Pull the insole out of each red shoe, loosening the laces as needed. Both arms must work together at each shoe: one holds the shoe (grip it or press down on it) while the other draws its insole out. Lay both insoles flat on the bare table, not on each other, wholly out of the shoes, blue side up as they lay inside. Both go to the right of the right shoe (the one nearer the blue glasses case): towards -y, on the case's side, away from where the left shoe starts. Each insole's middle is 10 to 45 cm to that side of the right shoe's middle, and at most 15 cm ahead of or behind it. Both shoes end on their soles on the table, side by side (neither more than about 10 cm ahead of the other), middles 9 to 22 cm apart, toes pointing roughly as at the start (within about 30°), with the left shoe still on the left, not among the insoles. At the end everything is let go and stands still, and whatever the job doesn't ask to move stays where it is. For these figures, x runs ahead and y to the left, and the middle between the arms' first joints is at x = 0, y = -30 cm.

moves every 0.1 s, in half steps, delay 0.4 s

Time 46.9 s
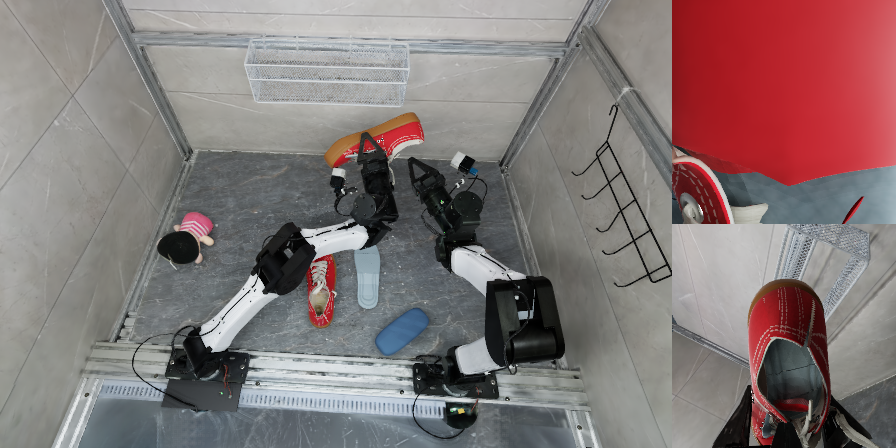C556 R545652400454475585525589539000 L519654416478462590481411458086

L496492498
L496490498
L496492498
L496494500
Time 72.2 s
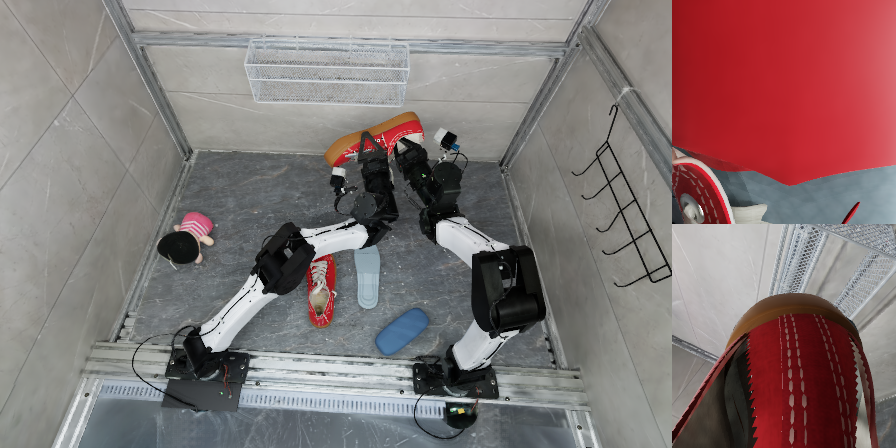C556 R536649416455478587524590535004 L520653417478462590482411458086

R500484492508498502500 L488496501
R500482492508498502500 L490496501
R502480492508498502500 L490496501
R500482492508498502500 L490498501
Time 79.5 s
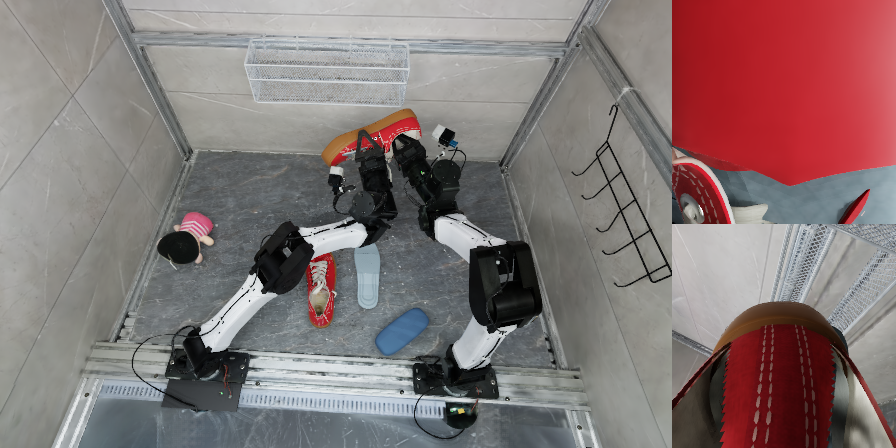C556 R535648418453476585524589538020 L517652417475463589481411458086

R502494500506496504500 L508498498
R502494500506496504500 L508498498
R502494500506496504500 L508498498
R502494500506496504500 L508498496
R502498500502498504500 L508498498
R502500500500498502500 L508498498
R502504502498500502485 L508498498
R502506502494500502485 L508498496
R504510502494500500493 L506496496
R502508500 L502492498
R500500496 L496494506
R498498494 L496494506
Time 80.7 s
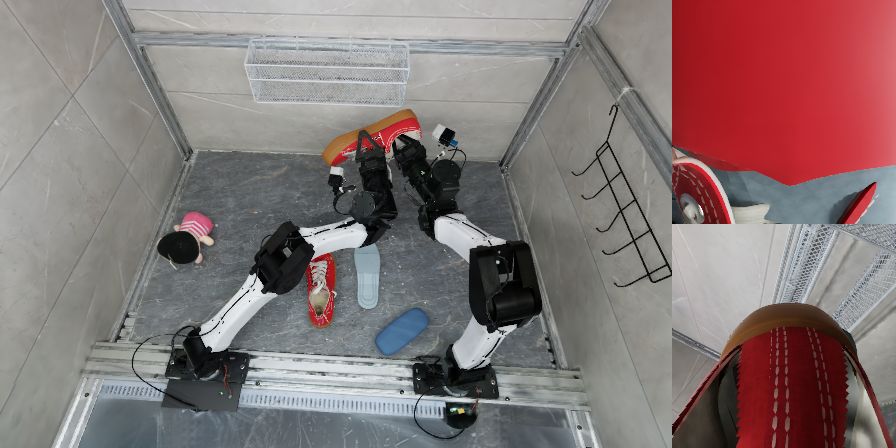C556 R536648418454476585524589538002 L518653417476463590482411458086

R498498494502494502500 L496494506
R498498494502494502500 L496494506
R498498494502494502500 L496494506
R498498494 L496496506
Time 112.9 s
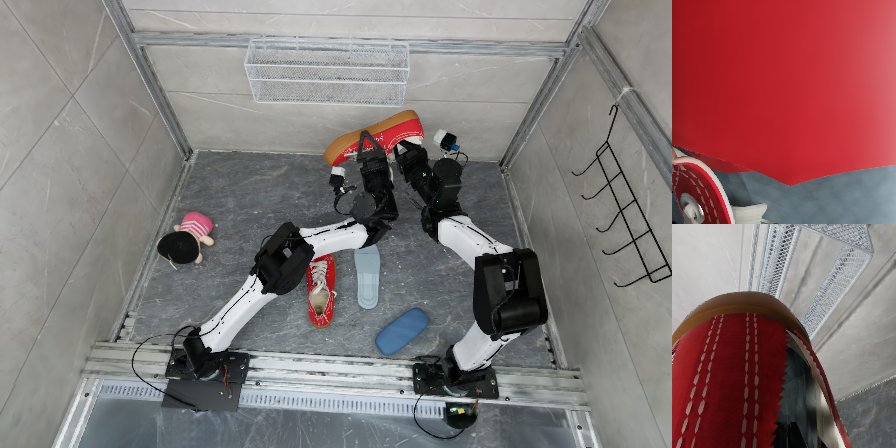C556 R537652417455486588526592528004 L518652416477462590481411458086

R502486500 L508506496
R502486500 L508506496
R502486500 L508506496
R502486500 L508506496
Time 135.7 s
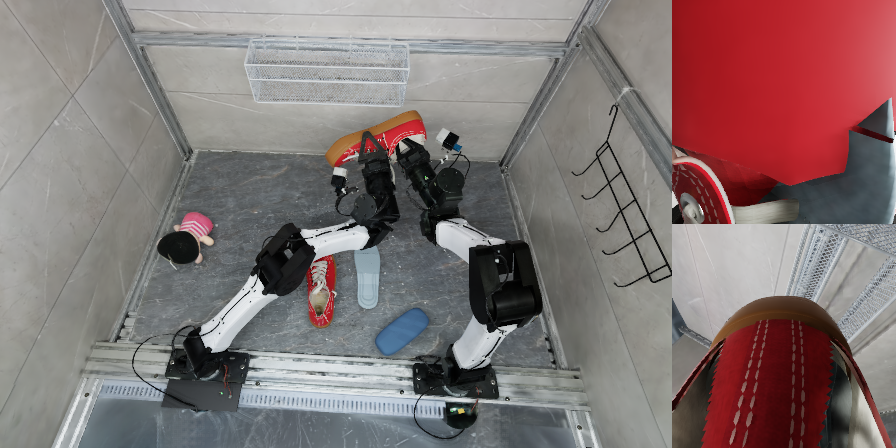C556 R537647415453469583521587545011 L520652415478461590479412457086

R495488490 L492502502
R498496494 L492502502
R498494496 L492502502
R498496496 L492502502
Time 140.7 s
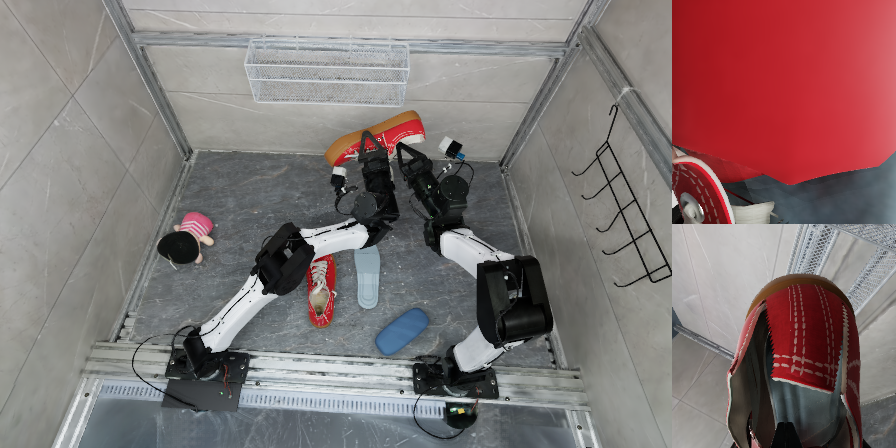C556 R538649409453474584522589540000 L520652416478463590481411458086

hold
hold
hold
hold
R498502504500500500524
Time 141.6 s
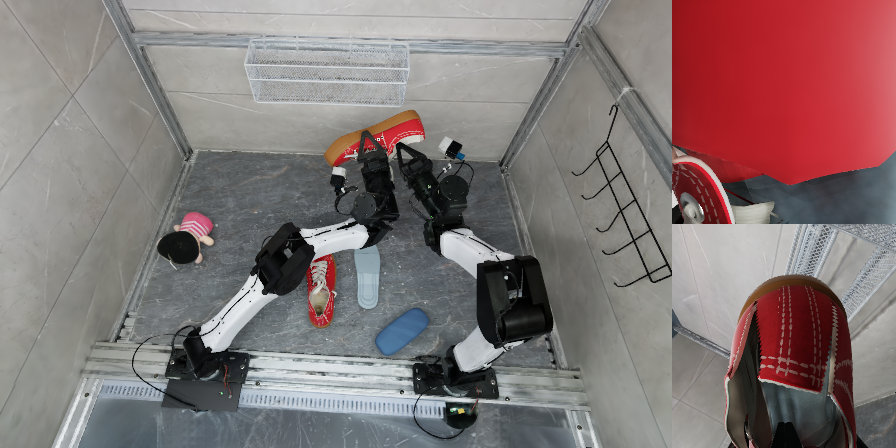C556 R538649409453474584522589540006 L519652416477462590480412458086

R493498522 L504504500
R491488525 L504502500
R489482525
R491482525 L506500498
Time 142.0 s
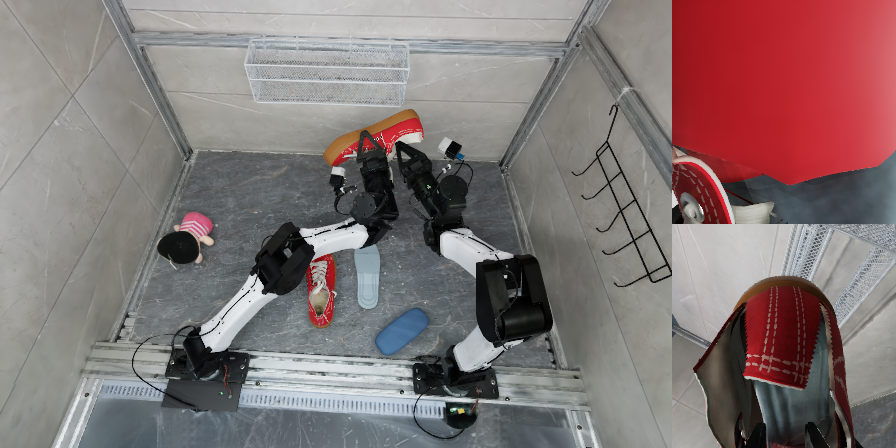C556 R538651410453475585523589539023 L519652416477462589480412457086

R491486523 L506500498
R491490523500500500500 L506500498
R491492523 L506500498
R491494519498500500500 L506500498
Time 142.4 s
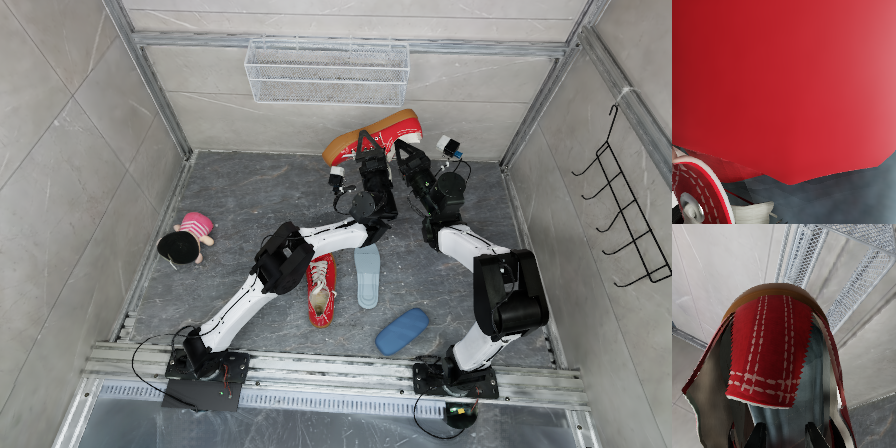C556 R538650412453474585523589539023 L518652417476462589480412457086

R491498517496502500500 L506500498
R493502514 L506500496
R493502512494502498500 L504500498
R493500512496500498491 L504498496
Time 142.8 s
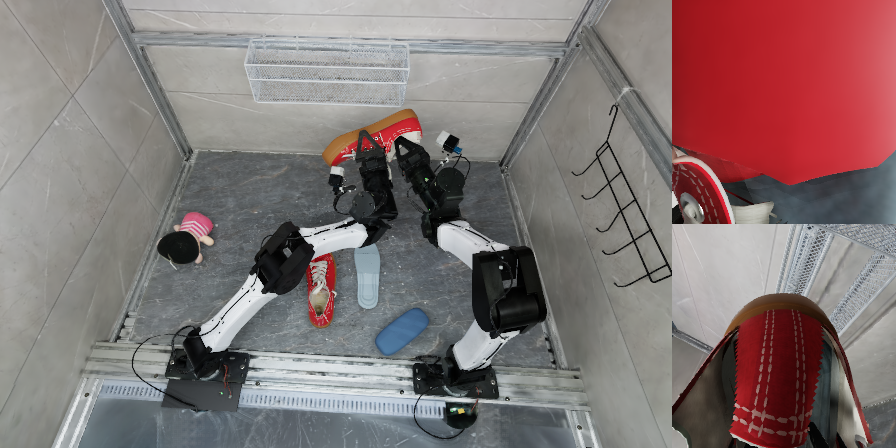C556 R537649414454474585523589539023 L518652417476462589481412458086

R491498511496500498491 L504498496
R490496509498500500494 L504498496
R490496507 L502496496
R490496505500498500494 L502496496
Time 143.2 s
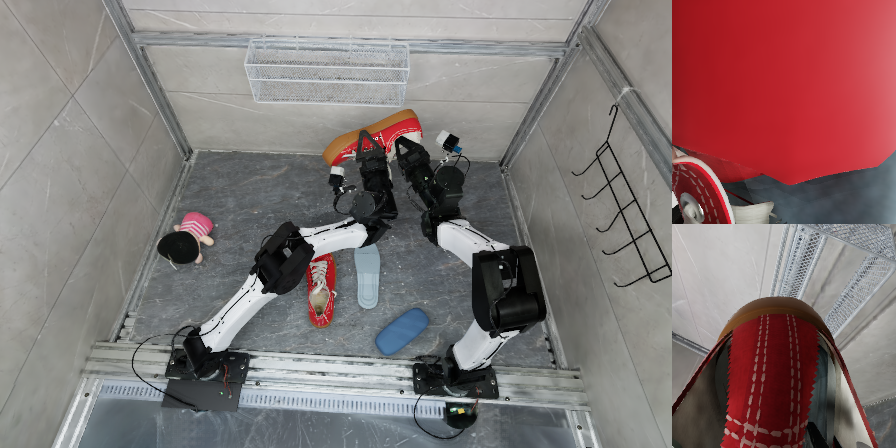C556 R538650415454477586524590537020 L518653417476463590481411458086

R492496502502498500495 L502496496
R494496500504498502500 L502496496
R494496498506498502500 L502496496
R494494496506496502500 L502496498
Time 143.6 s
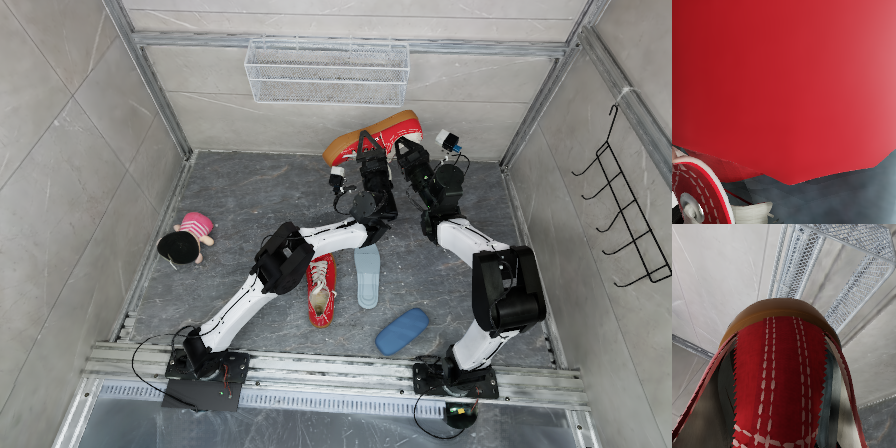C556 R537649415455477586524590536011 L518653417476463590482411458086

R494494494508496502500 L502496498
R496494494508496502500
R496496496506496502500
R496498496506498502500
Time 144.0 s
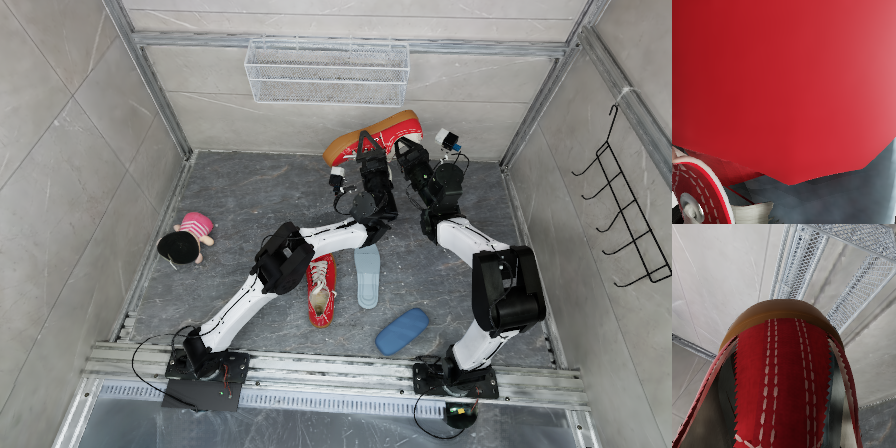C556 R537649415455477586524590537008 L518653417476463590481411458086

R496500496
R496500496
R496500496
R498502496
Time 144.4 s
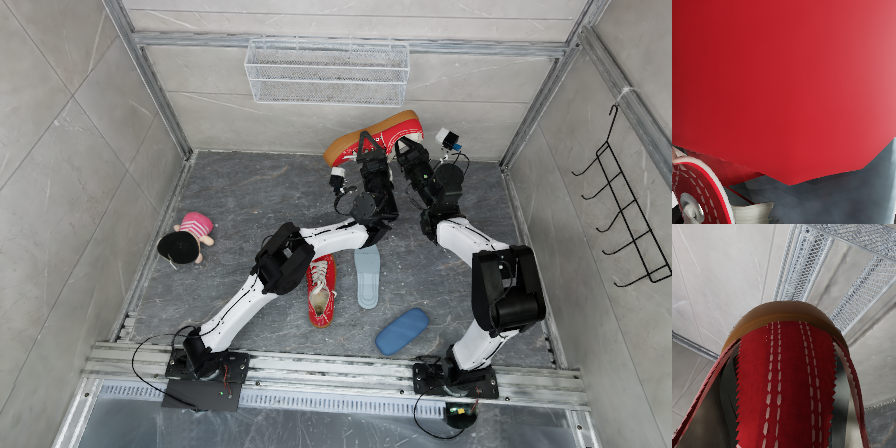C556 R537648415455475586524589539008 L519653416477462590480411458086

R498502496
R498502496
R498504498
R498504498
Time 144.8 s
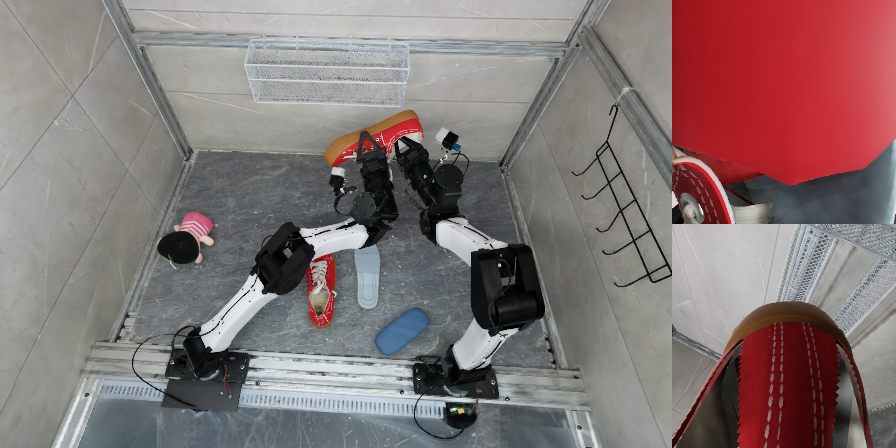C556 R537647415455473585523589540008 L519653416477462590480412458086

R498504498
R498504500
R498504500
R498504500
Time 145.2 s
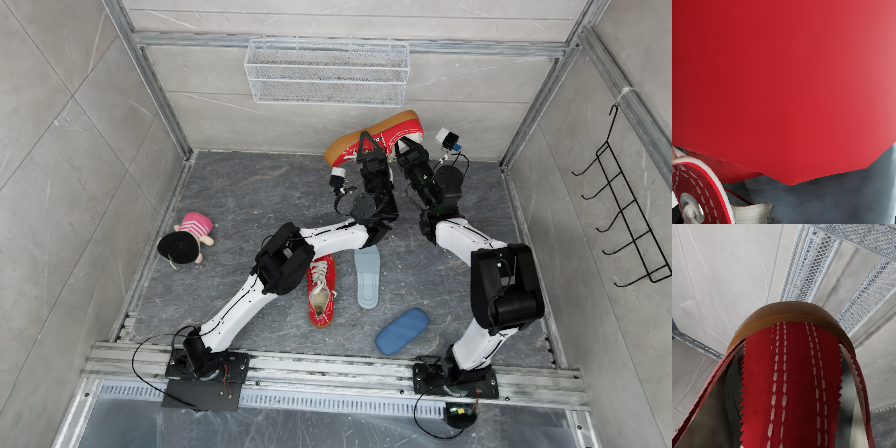C556 R537647415455472585523588541008 L519653416477462590480412458086

R498504500
R498504500
R498504500
R498504500
R498504500
hold
R498504500
R498504500
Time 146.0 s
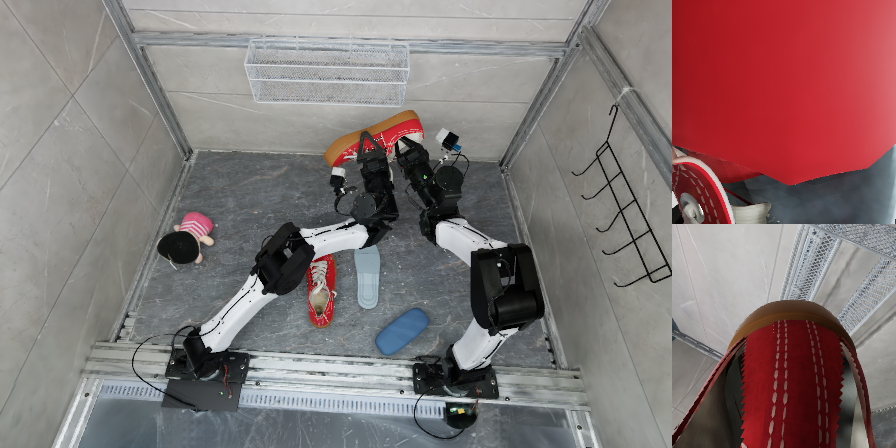C556 R537647415455472585523588541008 L519653416477462590480411458086

R498504500
hold
R498504502498498500509
R500504504496500500509
R500504506498500500506
R502500508
R503498510
R503496514
R503492514
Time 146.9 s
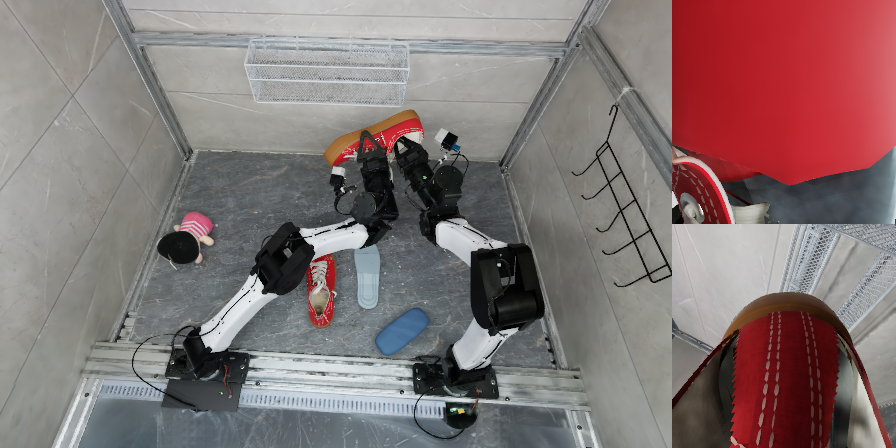C556 R536648415453474585523589540017 L519652416477462590481412458086

R501486516
R503486514500504500500
R505486514
R507488512498506500500 L502500496
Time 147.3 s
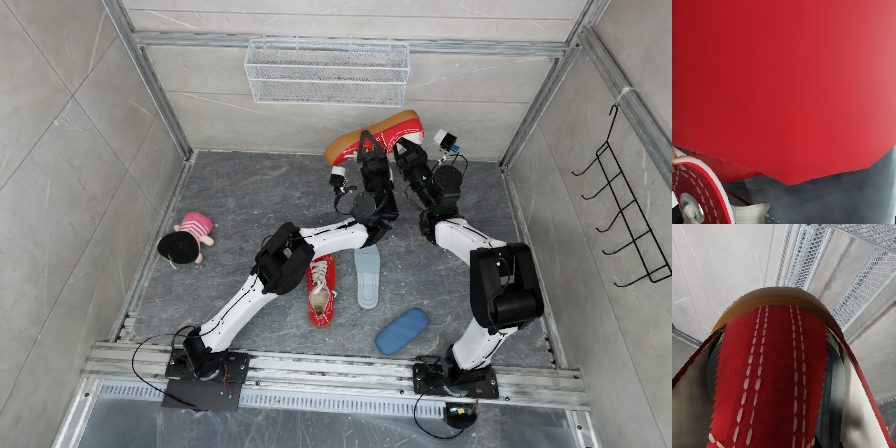C556 R536650416453475585523589539017 L519652417477462590481411458086

R507488512498506500500 L502500496
R507488512498506500492 L502500496
R509486510500506500492 L502500496
R509486510500506500494 L502500496
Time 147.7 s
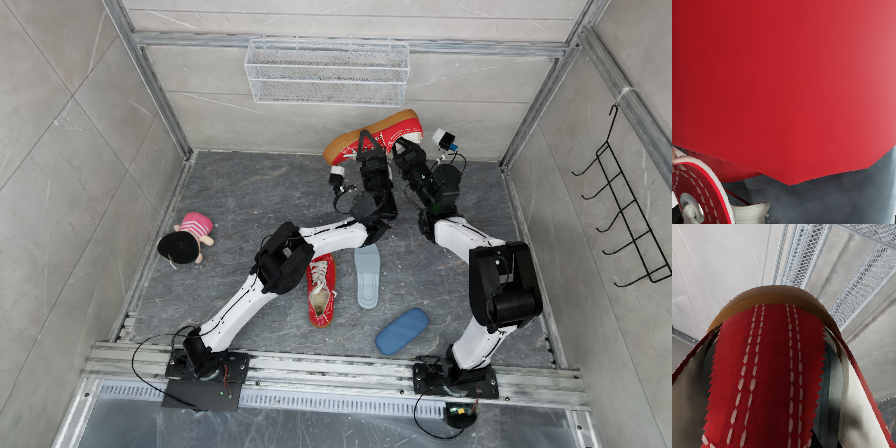C556 R536650416452476585523589538017 L518652417477462590482411458086

R511488509500506500500 L502500496
R511488509500506500500 L502500496
R511490509500506500500 L502500496
R510490507500506500500 L502500494
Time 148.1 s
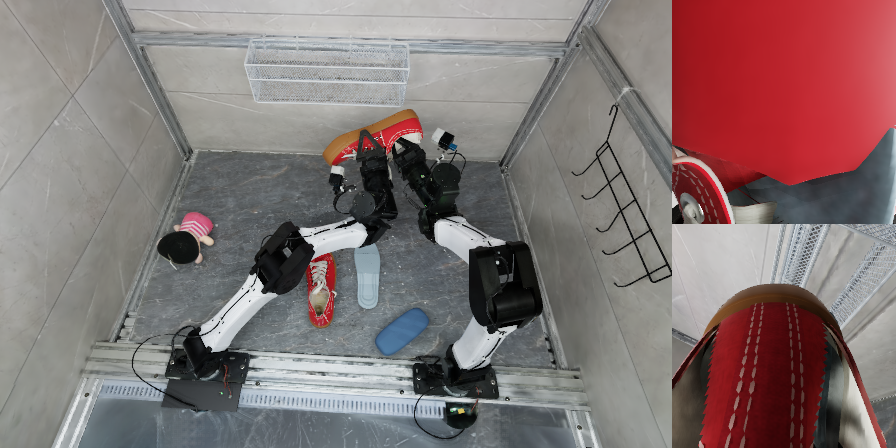C556 R535650416452476585523590538010 L518652417477462590482411458086

R510492505 L502500496
R510492503502506500500 L502500496
R510494503502506500500 L502500496
R510494503502506502500 L502500496
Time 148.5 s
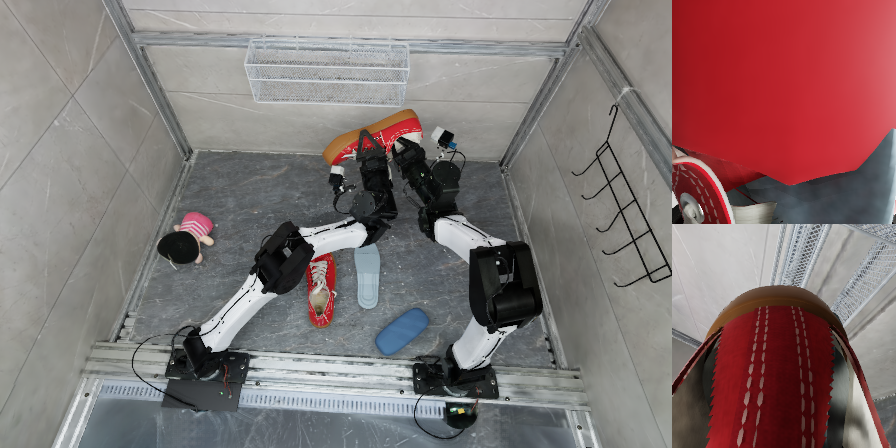C556 R535649417452477585523590537010 L518652417477462590482411458086

R510494503 L502500496
R510494503 L502500496
R510494503 L502500496
R508496502 L502500496
R508496502 L502500496
R508496502 L502500496
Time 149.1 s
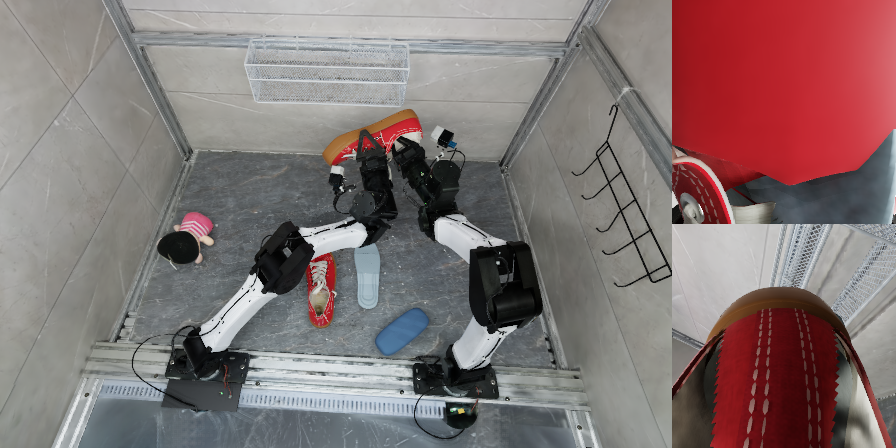C556 R535649417452477585523590537010 L518652417477462590482411458086

R508494500504502502507 L502500496
R510492499504502502507 L502500496
R510490499506502502505
R510490497506500502500
R508490500506500502500
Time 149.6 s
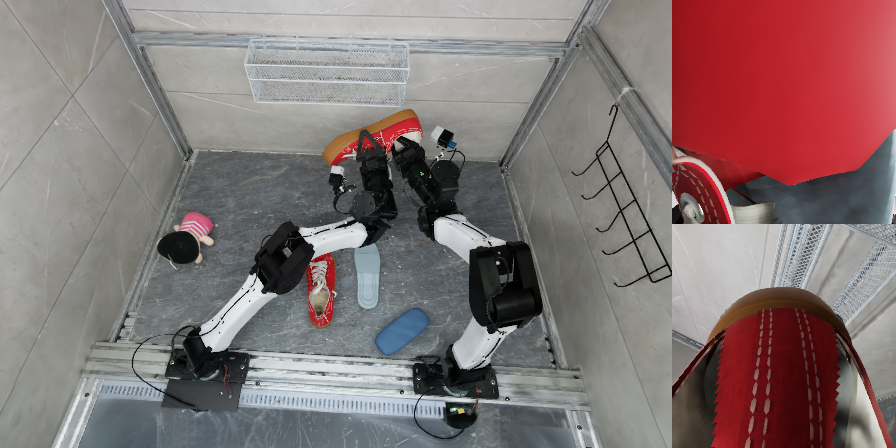C556 R535649417453477585523590537014 L518652417477462590481411458086

R508492500506500502500
R506490502
R506490504
R506492504
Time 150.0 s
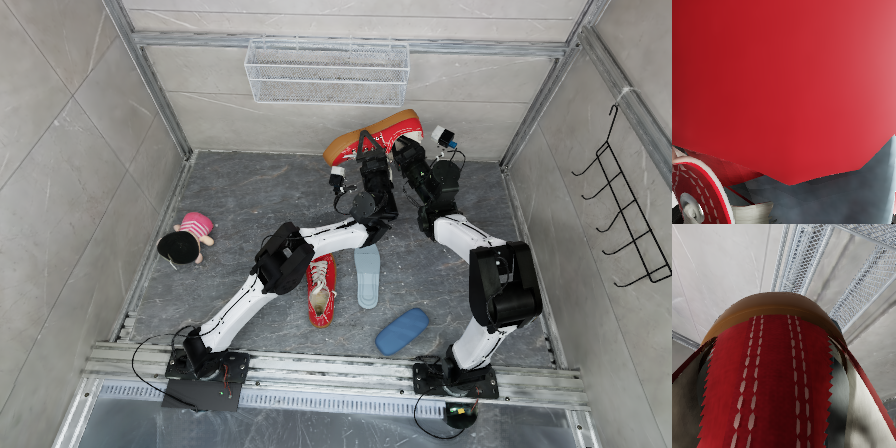C556 R535648417453477585523590538016 L519652416477462590481412457086

R506492504504500502500
R506494506
R506494506502500500500
R506494506502500500493
R506494506502500500493
R506496506502500500495
R506498506
R506498506
R506498506
R506498506
R506498506
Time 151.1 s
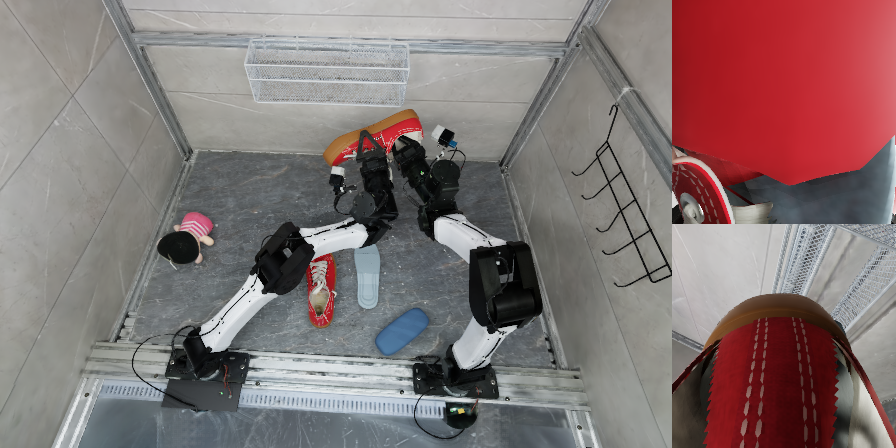C556 R535648417453476585523590538012 L519652416477462590481412457086

R506498506
R506498506
R506498506
R506498506
R506498506
R506498506
R506496504
R506494502504500502500
R504494500
R504492496506498502500
R504490494508498502500
R504490492508498502500
R503488490510498503495
R501484486512496503490
R501484482514496503490
R501482478516494505490
R502482474518494505490
R502482472516494505490 L498504504
R504484470516492503490 L498504506
R504484468514492503490 L496504508
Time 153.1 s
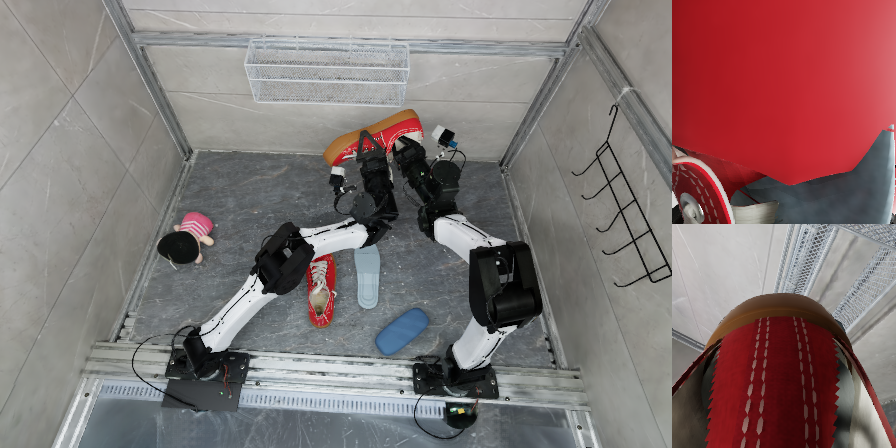C556 R535648417453474585523589540011 L519652416477462589480412457086

R502484472512492503490 L496504508
R498484474512492503490 L493504510
R497482476510492501490 L493504510
R497482476510492501504 L493504510
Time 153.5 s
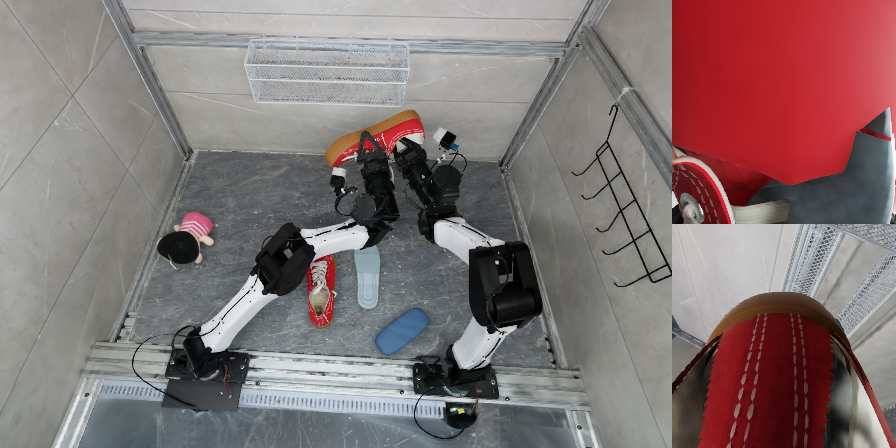C556 R536648415454471584522588542010 L520652415477462589479412457086

R497482476510490501500 L493504510
R497482476510490501500 L494504508
R497480478510492501490 L496504506
R495478480510492501504 L494502504
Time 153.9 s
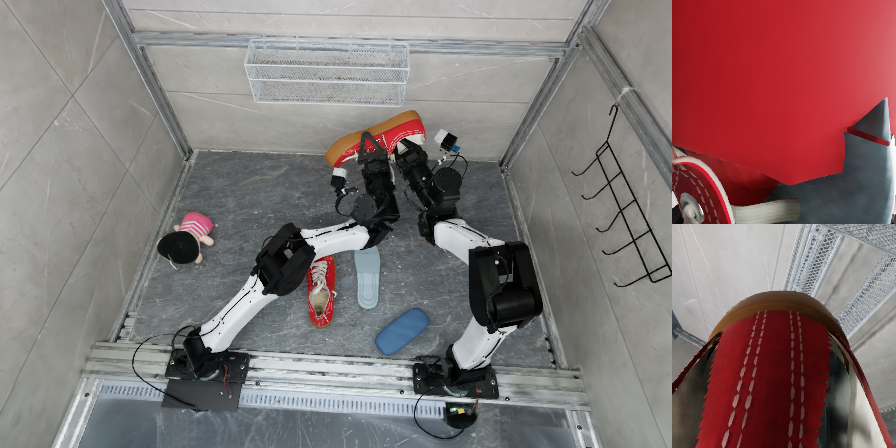C556 R536648415454471584522588543010 L520652415477462590479412457086

R493476482510492501500 L494502504
R491476485508494502500 L494504504
R491482488506496500500 L494504504
R496492496 L496504502
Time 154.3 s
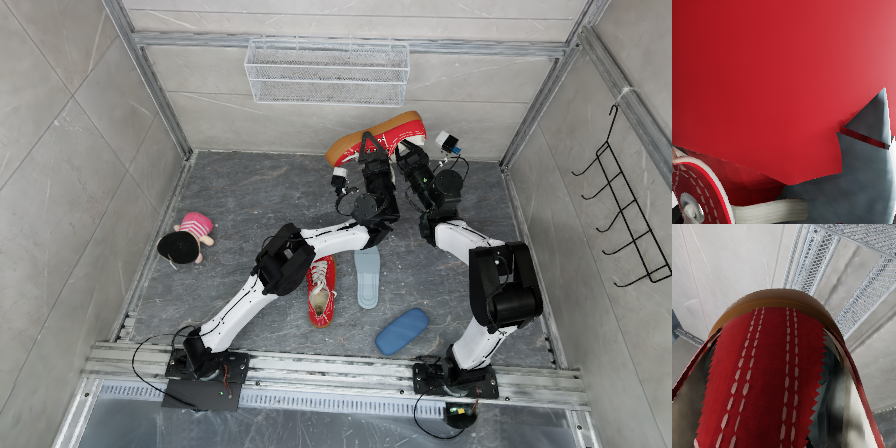C556 R537649414454470584522588543009 L520652415478461590480412457086

L496504502
L498504502
L496504502
L498504502
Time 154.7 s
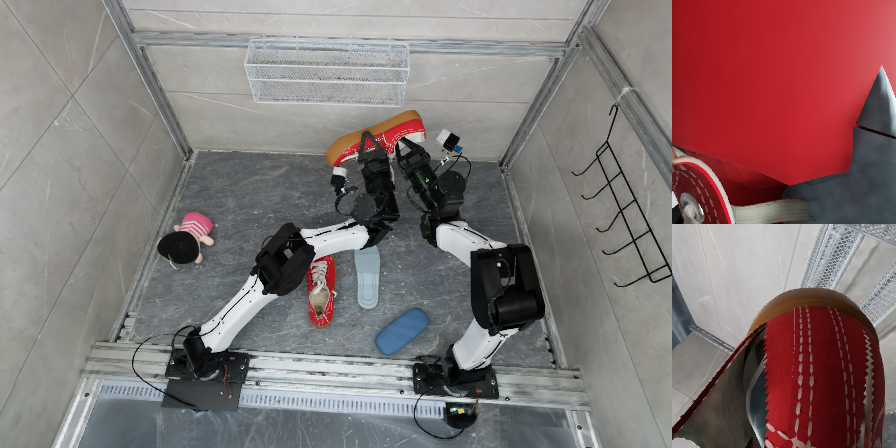C556 R537645412452467581520586547005 L520652415478461590479412457086

R502502504 L498504502
R502502504 L498504502
L498504502
L498504502
L498504502
R502504496 L498504502
R503504490496502498500
R501504490
R503506484492502498500
R503508484490504499500
R503508484490502499500
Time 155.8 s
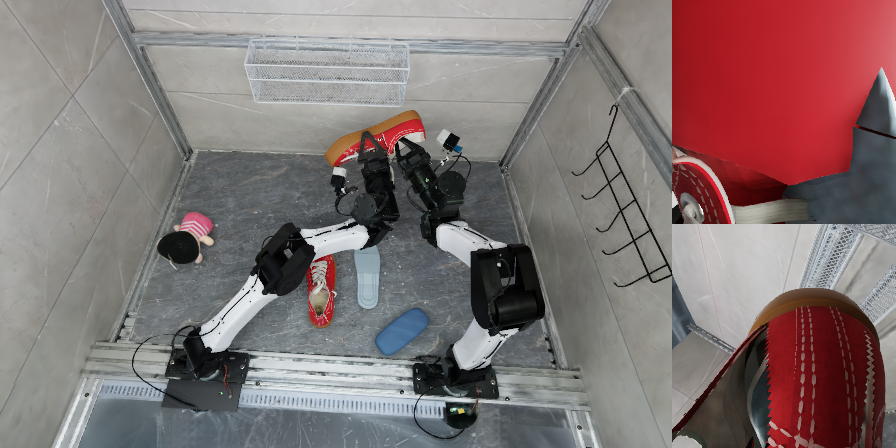C556 R537646412452467581520586547005 L520652416478462590480412458086

R500500500500500500500
R500500500500500500500
hold
hold
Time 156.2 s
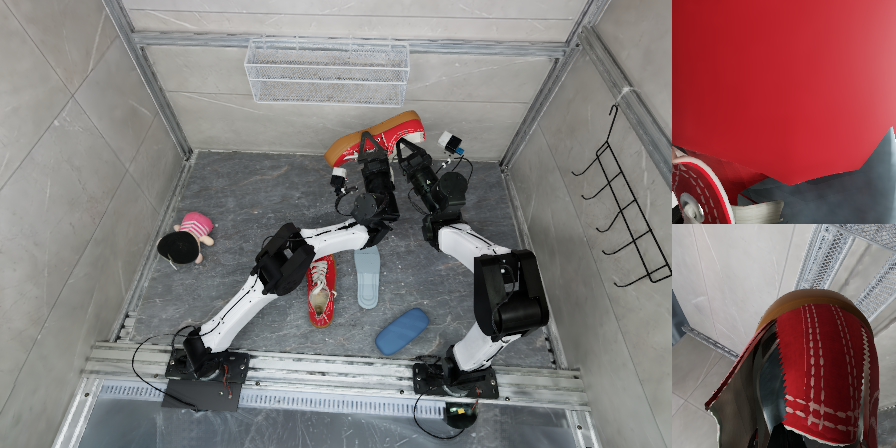C556 R538646410453471583522588543003 L519652416477462590480411458086

R502506498
R506512494498500500500
R506516496
R504522498
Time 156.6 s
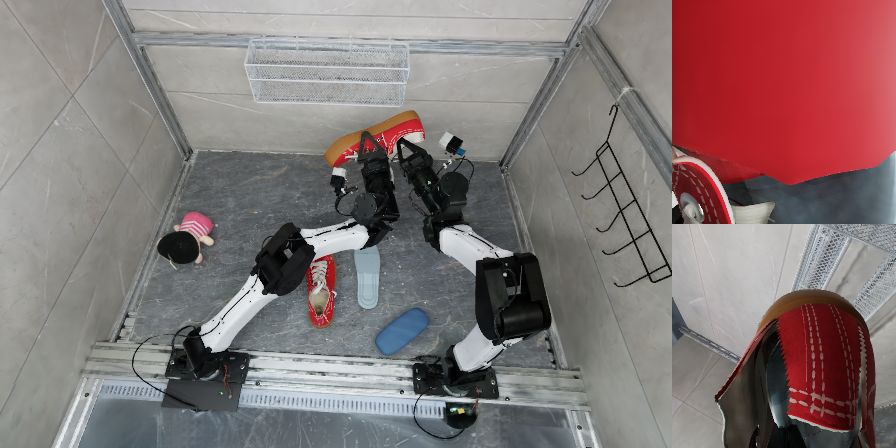C556 R538646410453471584522588543003 L519652416477463590480411458086

R502524502498498500522 L504498496
R502528506498498500522 L506496494
R500522508498498500513 L506498496
R496514508 L506502498
R495512510 L506500498
R495512512 L506500498
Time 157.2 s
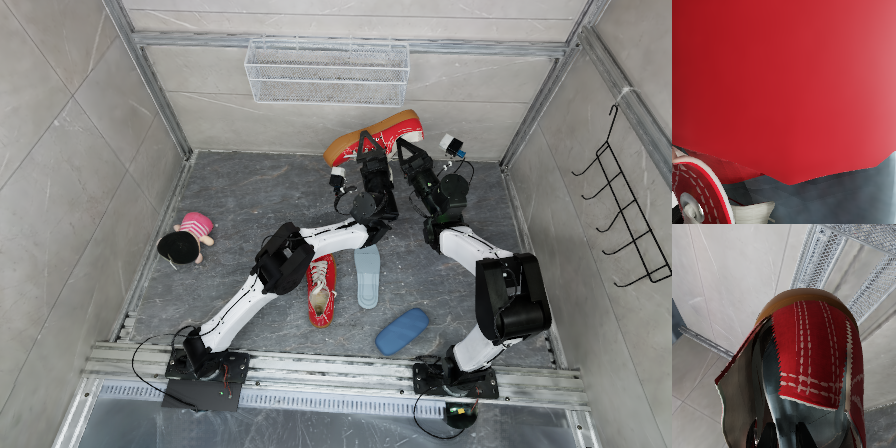C556 R538648410454472584522588542025 L519652416476462589479412457086

R493510518 L506500498
R491508523 L504500498
R490504527
R492500527 L504500496
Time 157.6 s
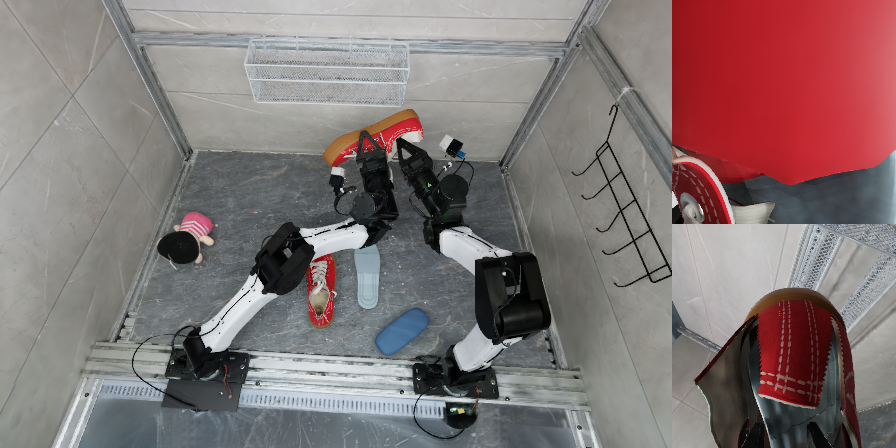C556 R538648410454471584522588542025 L519652416476462589480412457086

R493500524 L506498494
R493500522 L508498492
R495504520494500500500 L510500491
R495506518492502498500 L510500493
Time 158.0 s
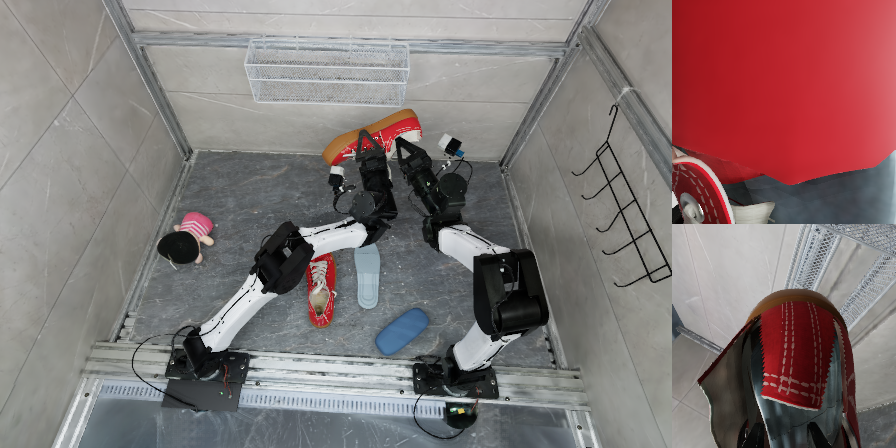C556 R538648412453471583522588543025 L518652417476462589481411458086

R497510518488504499500 L510498493
R499514518486504499500 L510500493
R499516516484504497500 L508498494
R497516514482504497500 L504498496
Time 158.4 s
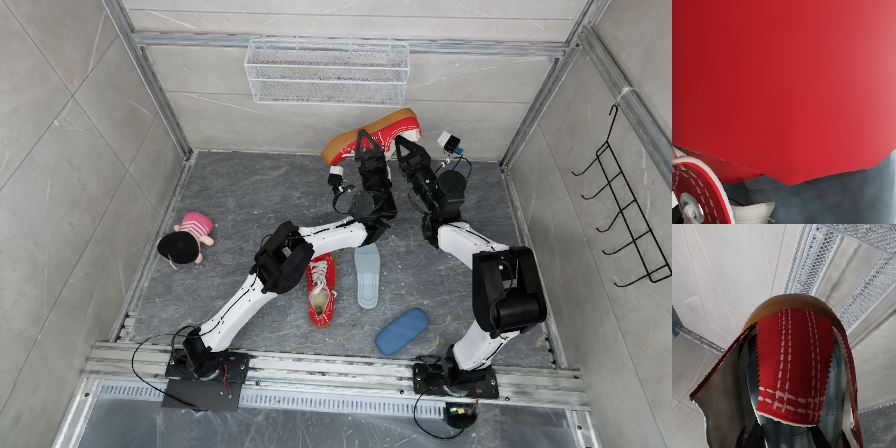C556 R538648413453472584523588542025 L517652417476462589481412458086

R497514510486504497484
R494512508488502499484 L496496502
R494512508490502499491 L496494502
R494514508492502498500 L494494502
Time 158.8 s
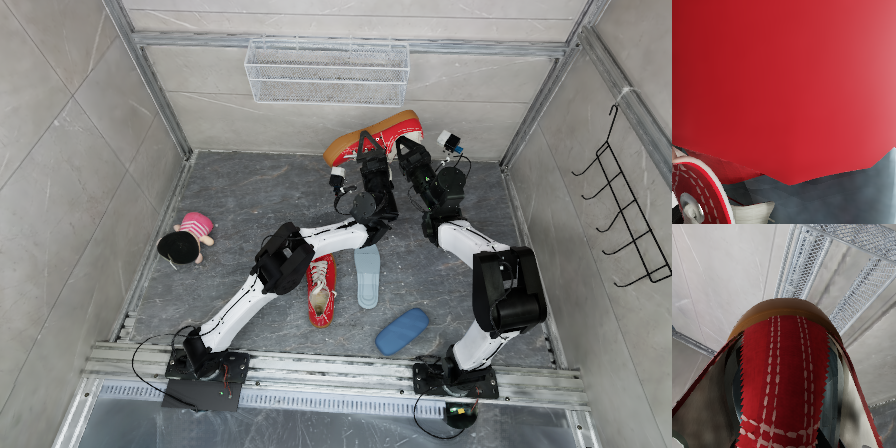C556 R538649414454477586524590537022 L519653416477463590481411458086

R492512508492500498500 L494494502
R494512506494500498500 L494494502
R494512504494500498500 L494494502
R496512502 L496494502
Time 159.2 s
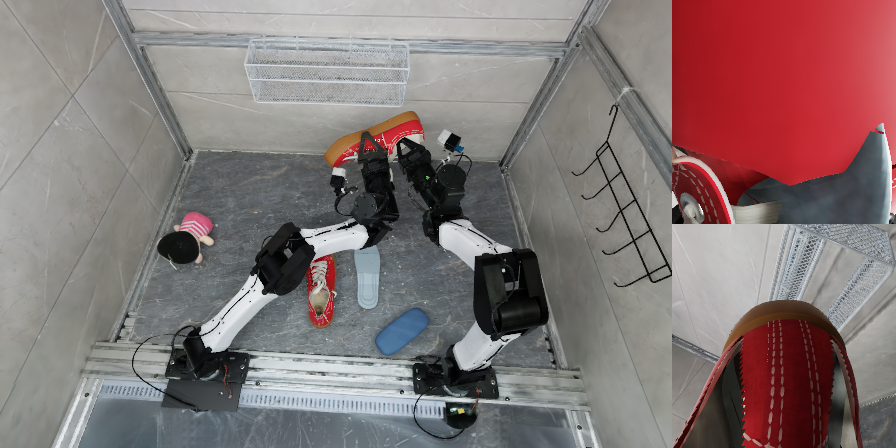C556 R538649415455478587525590536010 L519653416477463590481411459086

R496510502 L496494502
R496510500 L496494500
R496510500 L496494500
R498508500 L498494500
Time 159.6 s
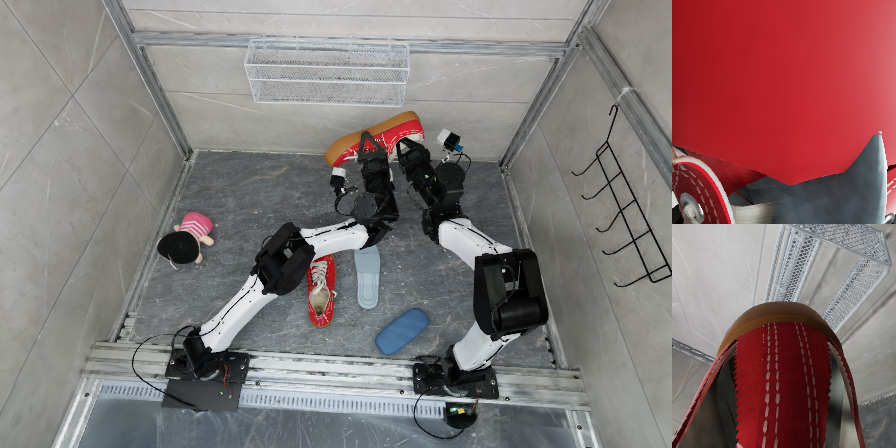C556 R538649415456480587525591534010 L519653416477463590481411459086

R498508500 L498494500
R498508500 L498494500
R498508500 L498494500
R498508500 L498494500
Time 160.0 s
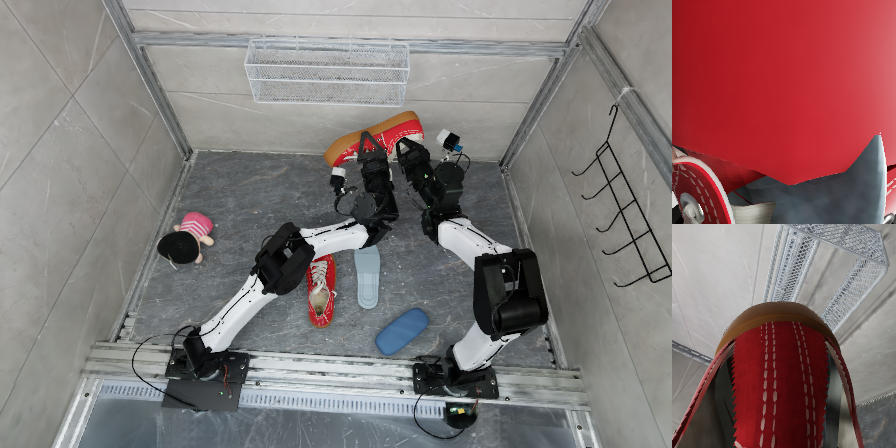C556 R538649415456480588525591533010 L519653416477463590481411458086

R498508500 L498496500
R498508500 L498496500
R498508500 L498496500
R500508500 L498496500
R500508500 L500496500
R500506500 L500496500
R500506500 L500496500
R500506500
R500506500498498500490
R500506500498498500490
R500506500498500500494 L500496498
R500506500498500500494 L502496498
R500506502498500500494
R500506502
R500506502
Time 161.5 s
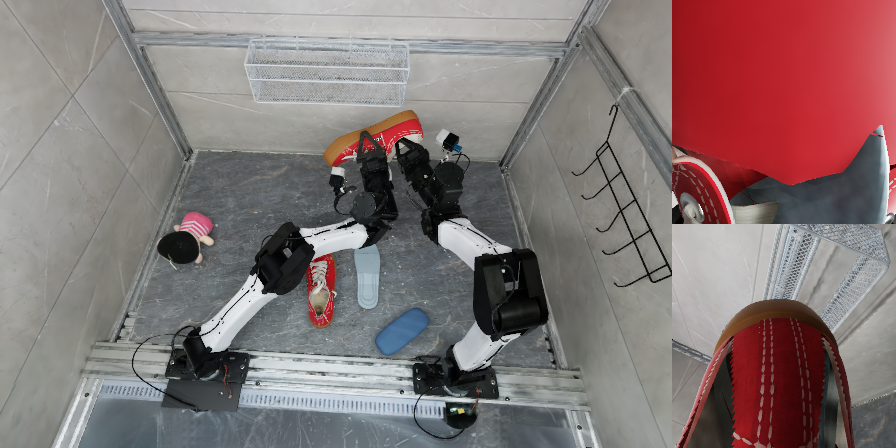C556 R538649415456480587525591534006 L519652417476463590481411458086

R502506502
R502506502
R500506502
R502506502
R502506502
R500506502
R500498496504498502494
R498492492508496502494
R495484488512494503495
R493476484516492505495
R493476480518492505495
R494474474520490505495 L500504500
R494478472516492503495 L500506502
R494478470512492503495 L498508504
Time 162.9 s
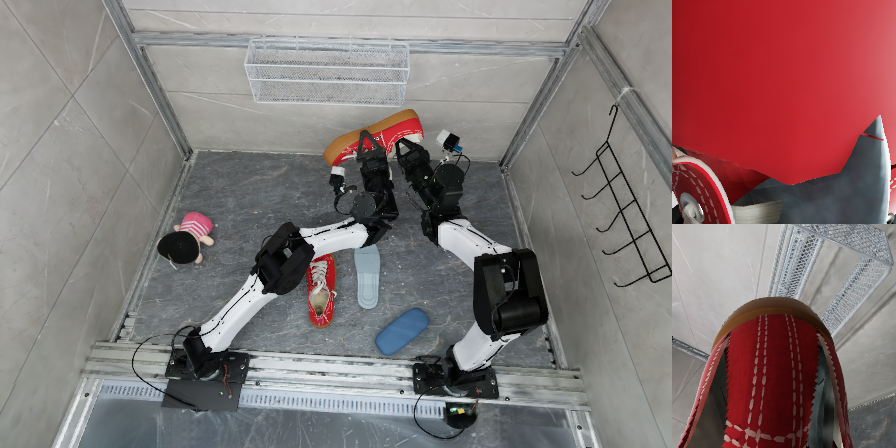C556 R538649414456478587525590536006 L519652416476462590480412458086

R492478472508492502495 L496508506
R494480470502494500495 L494508506
R494482468498496498496 L492508508
R494484470496498498496 L492508506
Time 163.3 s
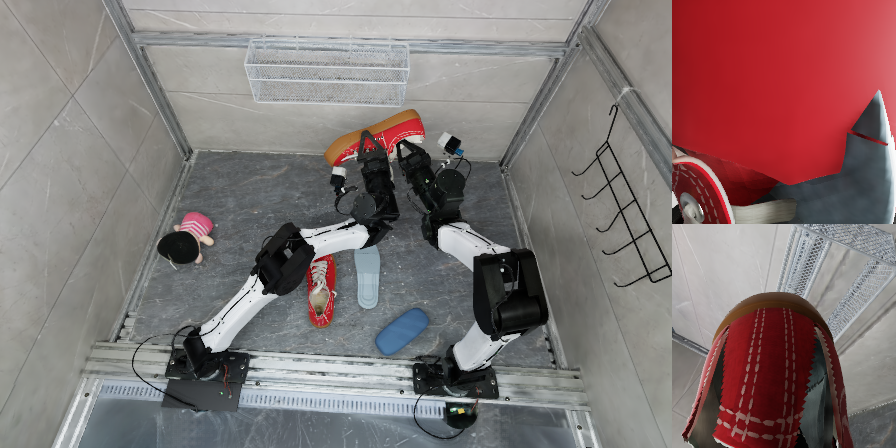C556 R538649413456474586524589539005 L520651415477461589480412457086

R495484476 L494508506
R495478486 L494510506496496504490
R501464490512500501500 L494510506496496504490
R503456488516502503500 L494510504496496504490
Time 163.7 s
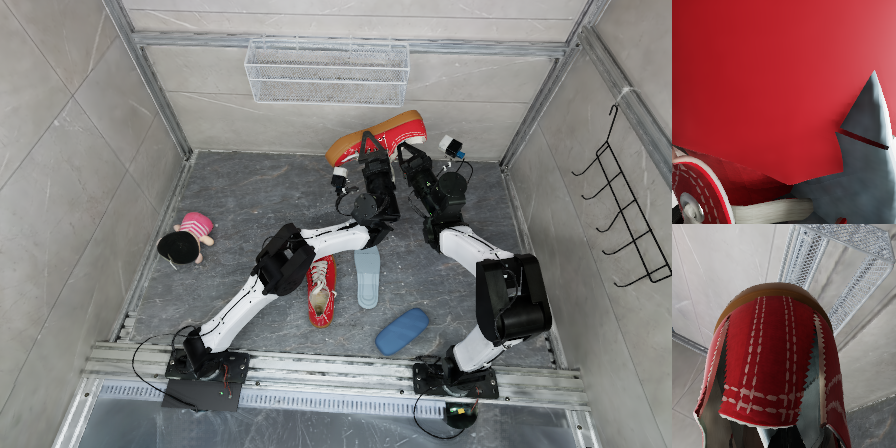C556 R538650410455478586524590536000 L520651415478461589479412457086

R500500500500500500500 L496510504496496504490
L498510502496498504490
L498508502
L498506500
